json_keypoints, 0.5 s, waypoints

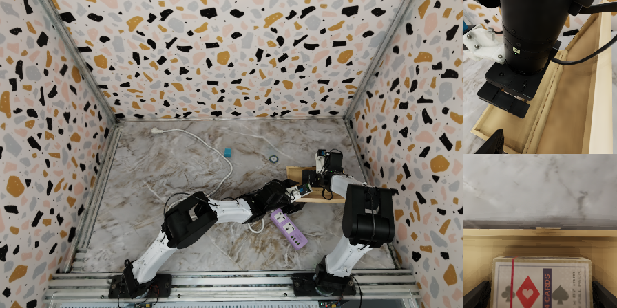R 398 -354 22, 53 -2 -85, -4 -100 0, 95. L 299 -259 84, 40 -83 -38, -91 -32 -26, 72. Camera -122 -4 964, 57 0 -82, -1 -100 -1
{"right": {"points": [334.3, -352.2, 123.8, 400.6, -297.2, 22.5, 395.8, -411.6, 21.9]}, "left": {"points": [250.9, -159.1, 129.4, 257.8, -273.8, 72.0, 341.1, -244.3, 96.2]}}

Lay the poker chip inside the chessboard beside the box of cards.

{"right": {"points": [381.3, -320.4, 206.4, 425.3, -256.5, 98.4, 444.7, -369.4, 100.3]}, "left": {"points": [250.8, -159.1, 129.2, 257.8, -273.9, 71.9, 341.1, -244.3, 96.3]}}
